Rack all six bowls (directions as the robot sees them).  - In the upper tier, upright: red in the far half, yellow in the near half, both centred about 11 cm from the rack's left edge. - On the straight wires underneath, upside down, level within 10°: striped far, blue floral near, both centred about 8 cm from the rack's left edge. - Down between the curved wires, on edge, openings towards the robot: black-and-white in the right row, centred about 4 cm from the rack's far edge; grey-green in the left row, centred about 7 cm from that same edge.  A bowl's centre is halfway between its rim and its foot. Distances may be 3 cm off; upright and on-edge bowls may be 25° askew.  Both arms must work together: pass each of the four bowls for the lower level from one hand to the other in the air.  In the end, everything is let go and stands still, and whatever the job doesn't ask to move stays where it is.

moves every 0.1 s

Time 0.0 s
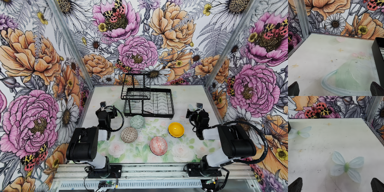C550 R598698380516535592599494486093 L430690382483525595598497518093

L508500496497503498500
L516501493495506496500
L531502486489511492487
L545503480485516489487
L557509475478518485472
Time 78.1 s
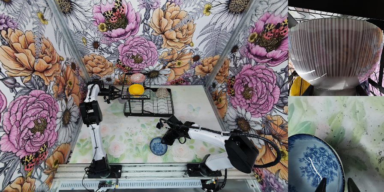C550 R532710324454589499555529578028 L458678407592533520477505597048

R491509510505502502500 L546499517503507494490
R493504511504502502495 L540504520504505495490
R496502509504501501500 L535506522505504496490
R498502508503501500495 L523513524506501498490
R499503506 L512520527507499500490
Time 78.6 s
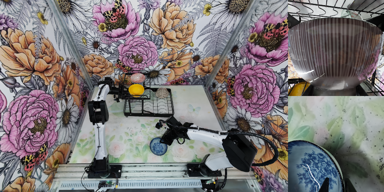C550 R530711325452588502555529578021 L475681412595530513485505599048

R499503506502501499478 L504526529508498502490
R499503505502501499480 L500532529508497504490
R499501503501501500493 L501531529508496508490
R499501503 L502527530509495512490
R499501503 L505519530509494516490
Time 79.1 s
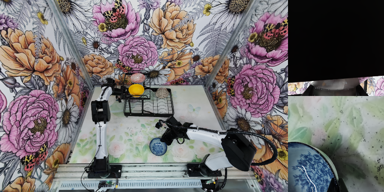C550 R530712326452588503556528578005 L476692418593533516482503598048

R499501502 L506515532508493518490
R500492502 L504512531508492519490
R500484501 L502511530507492518490
R499472502497502501496 L498512524505493514490
R498461504493505503496 L498512520505494511490
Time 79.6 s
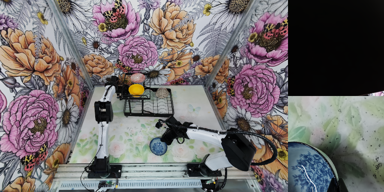C550 R530711326454589502558527577005 L479695424586547521477497597048

R493454506486510508496 L496512514504495508490
R490452507480514512496 L495510512504496506490
R489452505472518515496 L495507512505497505490
R487453502466519517496 L495503513506498505490
R485453500461519519496 L495502513507498504490
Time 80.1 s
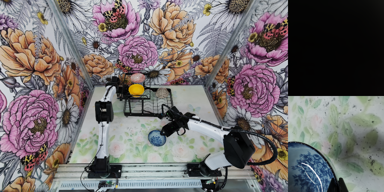C550 R529699333446584495569548555005 L479697424584550522476498597048

R484450499458519520496 L495502513507498504490
R483446498457519521496 L496502512507498504514
R483442499456518522496 L496502512507498504511
R483441498456516523496 L496502511506498504516
R484441498457514523496 L496503507503498504506
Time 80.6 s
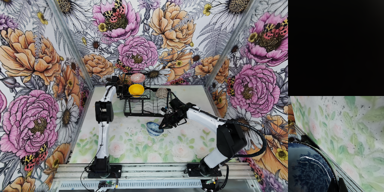C550 R525688337429567478567574508005 L479697427583549525475493597062

R486444497461512521496 L492498503501499503500
R487446496464509520496 L488492500
R489453495473506518496 L479484494500499501500
R492459495480503515496 L472482486498499499500
R494465494487501513496 L457480474496498496500
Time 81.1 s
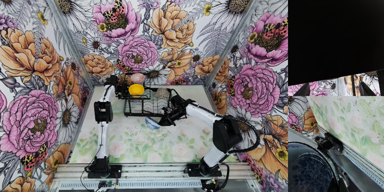C550 R522680338420551469558578477005 L475696426582551526474493596064

R495468496491500512496 L448469465497497492500
R496470496493500511496 L445456459500498489500
R496471497494500511496 L447450458502499487500
R497471497495500510496 L457455459504501488500
R497472497496500510496 L468465457504502489500
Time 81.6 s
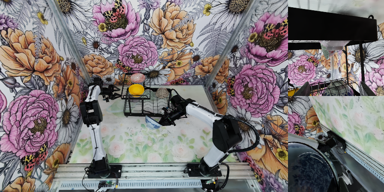C550 R522678338418548468556578474005 L451686415583545532467495594064

R497474497496500510496 L485474457506504491500
R497479496497499509496 L496477460510505493500
R497483495498499507496 L506477464515506496500
R498487496499499505496 L509478468519506498500
R499492498501499503496 L512478467525506500500
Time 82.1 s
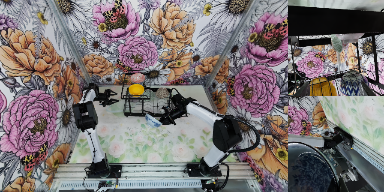C550 R521674337415541466551581470005 L449684400586540532471487595064

R499494498 L513480465529506502500
R500497500 L516480459534507504500
R500499500 L518479458539508505500
L522479456543510507500
L524480455545512508500
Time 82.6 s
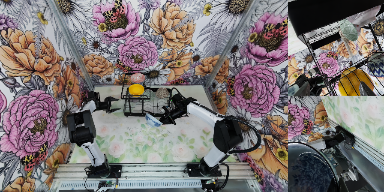C550 R521672337415540466550582471005 L456681381585535539480454586064

L529481454547513509507
L532481453547514509507
L534482452547515510507
L535481453548516510500
L536481454548517509506
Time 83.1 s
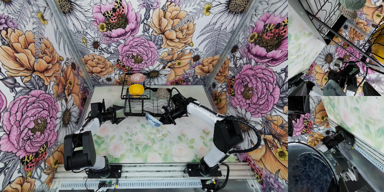C550 R521672337415540466550582472005 L469678360588526540501416554073

L538483454548518509500
L539482455548519507506
L540482456548519507500
L539480458547519504506
L540479459547518503505
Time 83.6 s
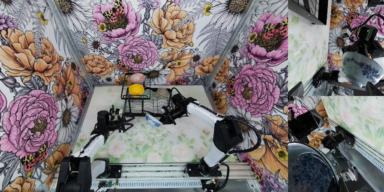C550 R521672337415540466550582472005 L485674341595515527515401503082

L538477462546516500500
L536476465546514497500
L528476476540509495500
L521477484534505494500
L510481494524501495500
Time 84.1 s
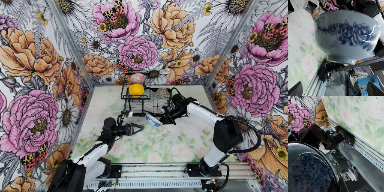C550 R521672337415540466550582472005 L499667328599504512508408461083

L503487499517499496500
L499494502511497498500
L499498501507498499500
L499500501506498500500
L499499501505498500500
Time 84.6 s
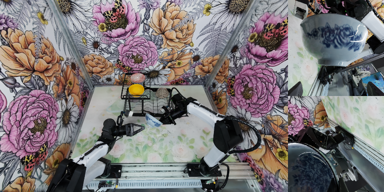C550 R521672337415540466550582472005 L499665328599501512506412453083

L499500500504499500500
L500499500503499500500
hold
hold
hold
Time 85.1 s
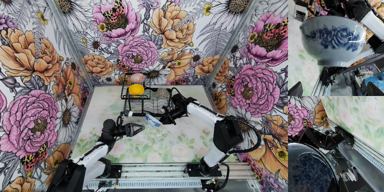C550 R521672337415541466550582472005 L499665328599500513507414450083

hold
hold
L506502502501500498500
L511503504503499497500
L516504506503499497500
L516501507503497496500
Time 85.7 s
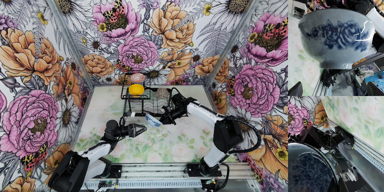C550 R521672337415541466550582472005 L503668328599499512506414449083

L514496507504497496500
L511495508504497496500
L509495508502497497500
L508494507501497498500
L509493506501498498500
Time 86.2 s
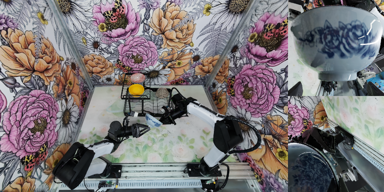C550 R521672337415541466550582472005 L507668329599497514505416446083

L509493507
L508493507501498498496
L507491508
L505490507502499498494
L504490507
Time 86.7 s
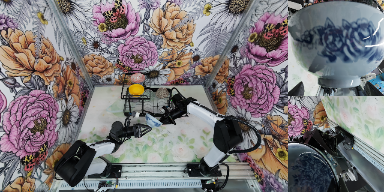C550 R521672337415541466550582472005 L509669329599497515505416447079

L503491506
L502491506
L502492505
L502492505
L502493505
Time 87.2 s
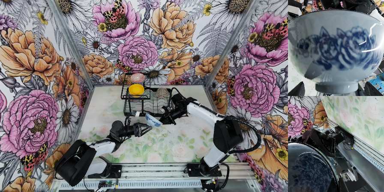C550 R521672337415541466550582472005 L510667330599496515505416445078

L501496503
L500498501
hold
hold
L500500500499500500460
